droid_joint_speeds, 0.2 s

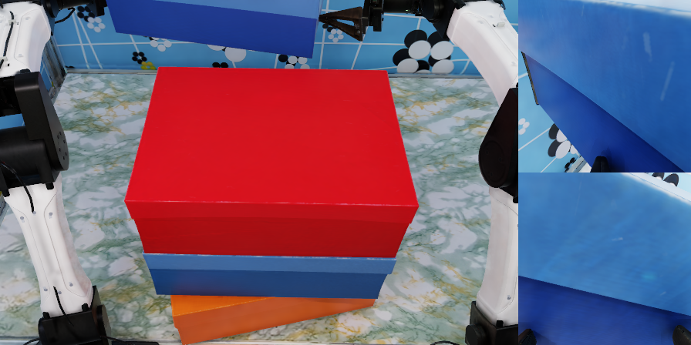R joints 10 118 118 -19 -65 -42, 494 -65 370, 24 96 -13, 89 -17 43, 90. L joints 14 117 115 -12 67 15, 547 282 368, 60 -80 -11, -80 -60 -2, 0. Camera -262 38 791, 65 2 -76, 2 -100 0

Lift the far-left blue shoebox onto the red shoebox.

[-0.04, 0.34, 1.25, -0.83, -0.13, 0.07, 0.04, 0.02, 0.12, 1.08, -0.85, -0.03, -0.04, 1.00]
